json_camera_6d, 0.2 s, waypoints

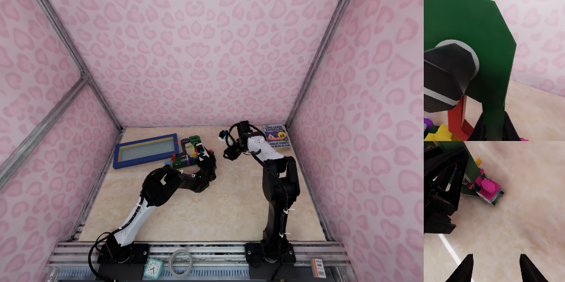R 87 65 954, -44 32 84, 62 -57 54, 53. L -52 43 992, -24 -72 65, 94 -34 -3, 17. Camera 884, -2 -64 -77
{"right": {"position": [0.087, 0.065, 0.954], "rotation": [-0.652, -0.756, -0.054, 0.619, -0.573, 0.537], "gripper": 0.053}, "left": {"position": [-0.052, 0.043, 0.992], "rotation": [-0.239, -0.604, -0.761, 0.941, -0.338, -0.028], "gripper": 0.017}}

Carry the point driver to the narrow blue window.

{"right": {"position": [0.087, 0.065, 0.954], "rotation": [-0.649, -0.758, -0.057, 0.621, -0.572, 0.537], "gripper": 0.053}, "left": {"position": [-0.053, 0.022, 0.965], "rotation": [-0.232, -0.605, -0.762, 0.943, -0.331, -0.024], "gripper": 0.000}}
